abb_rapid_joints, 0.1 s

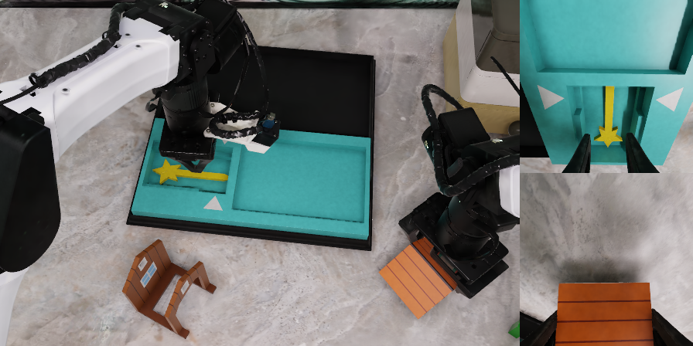R joints 14 93 51 -49 0 68, 241 -242 36, -2 -1 -100, -80 -59 2, 78. L joints -29 131 111 -70 0 65, 387 89 65, 1 0 -100, -100 7 -1, 30. Camera -24 -11 731, 50 1 -87, 1 -100 -1
T_ROB_R: MoveAbsJ [13.9,92.6,50.7,-49.5,-0.2,68.1], vmax, fine, tool0;
T_ROB_R: g_MoveTo 77.5;
T_ROB_L: MoveAbsJ [-28.9,131.0,110.7,-70.2,-0.3,64.9], vmax, fine, tool0;
T_ROB_L: g_MoveTo 30.4;

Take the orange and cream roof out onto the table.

T_ROB_R: MoveAbsJ [13.9,94.1,50.5,-47.3,-0.4,68.2], vmax, fine, tool0;
T_ROB_R: g_MoveTo 36.2;
T_ROB_L: MoveAbsJ [-28.9,130.9,110.6,-70.3,-0.2,64.9], vmax, fine, tool0;
T_ROB_L: g_MoveTo 31.0;
